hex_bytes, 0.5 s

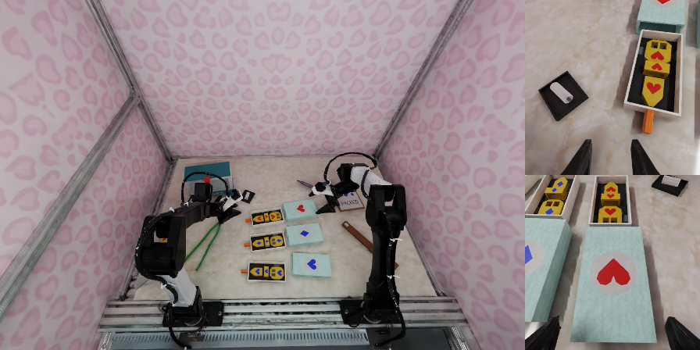R 232 834 524, -77 62 -15, -19 1 98, 89. L -116 827 488, 68 63 37, 43 7 -90, 34. Camera 893, 0 77 64, 100 0 0

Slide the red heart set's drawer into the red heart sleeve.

8008008008008008000647FE8738806E27F28C9A10
